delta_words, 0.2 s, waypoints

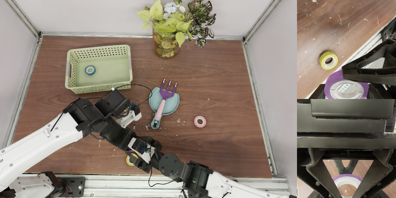R -49 636 82, -80 36 47, 51 0 86, 53. L -61 633 87, 44 85 -28, 74 -52 -43, 53. Camera 777, 1 93 38, 100 -1 0

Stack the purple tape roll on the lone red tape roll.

R tipaway 0 close 41 L open 13
